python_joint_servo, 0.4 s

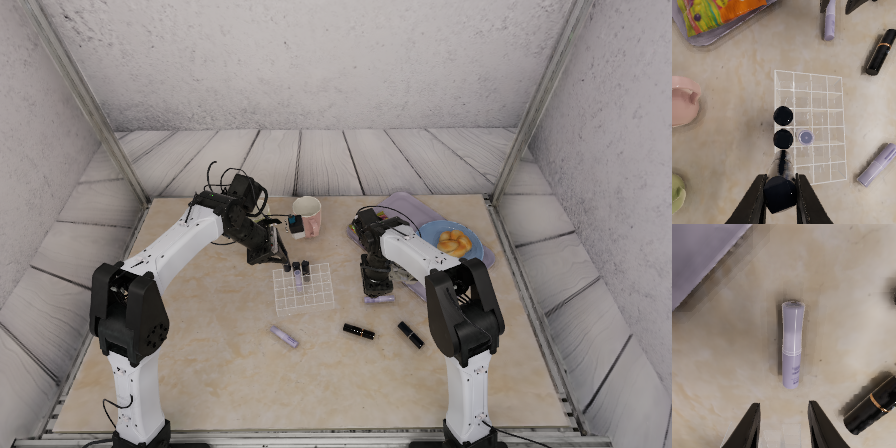R joints 23 116 89 -59 0 108, 370 -149 61, 8 4 -100, -99 -7 -8, 34. L joints -21 117 105 -59 26 57, 409 76 153, 13 -51 -85, -99 -16 -6, 19. Camera -129 -57 884, 66 0 -75, 0 -100 0
right.servo_j([0.399, 2.017, 1.558, -1.025, -0.008, 1.890])
right.gripper.move(0.034)
left.servo_j([-0.359, 2.034, 1.837, -1.036, 0.450, 0.988])
left.gripper.move(0.019)

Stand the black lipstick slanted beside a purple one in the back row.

right.servo_j([0.399, 2.006, 1.545, -1.019, -0.007, 1.890])
right.gripper.move(0.035)
left.servo_j([-0.357, 2.042, 1.829, -1.038, 0.455, 0.988])
left.gripper.move(0.006)
